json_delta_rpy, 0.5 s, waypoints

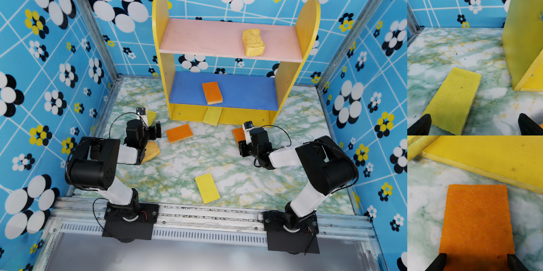R 341 -144 13, 69 24 -69, 33 -94 0, 56. L 376 302 79, 91 4 -41, 3 -100 -1, 94. Camera -175 25 871, 53 2 -85, 6 -100 1

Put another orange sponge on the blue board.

{"right": {"position": {"x": -38.1, "y": -32.4, "z": 60.0}, "rotation": {"roll": -4.9, "pitch": 4.7, "yaw": -10.2}, "grip": 0.55}}
